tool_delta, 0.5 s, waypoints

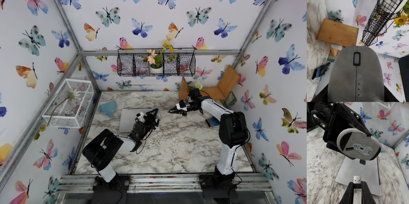R 119 690 498, -95 28 -9, -19 -36 91, 12. L 25 682 474, 59 -5 81, -23 -97 11, 62. Camera 884, 0 77 64, 100 0 0

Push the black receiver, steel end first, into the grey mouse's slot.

R516498515506500493488 L497499500500499500490
